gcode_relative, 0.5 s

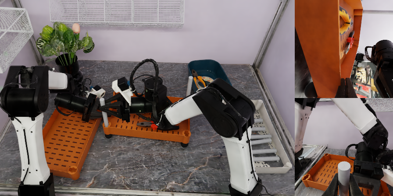R 280 139 178, -6 100 0, 100 6 -4, 15. L 322 141 88, -14 -94 -30, -4 -30 95, 0. Camera -249 -4 768, 69 -1 -72, 0 -100 1

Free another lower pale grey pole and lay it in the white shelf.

T1 G91 G1 X-3.4 Y-2.4 Z17.8 A1.8 B-2.3 C0.7 S0.0
T2 G91 G1 X4.8 Y-5.0 Z15.5 A-3.3 B-0.2 C1.5 S0.0
